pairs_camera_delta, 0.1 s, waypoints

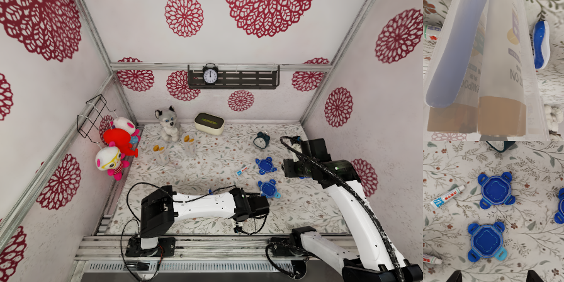R 319 104 717, -5 9 100, 100 -7 5, 47. L 81 246 766, -6 4 100, -99 15 -7, 3. Camera 879, 0 -64 -77

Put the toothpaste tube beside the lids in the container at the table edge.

R: position x=+0 y=+1 z=+0 rotation rx=-0.3 ry=-0.2 rz=-0.2 grip=+1 | L: rotation rx=+0.6 ry=+0.4 rz=+0.0 grip=+13
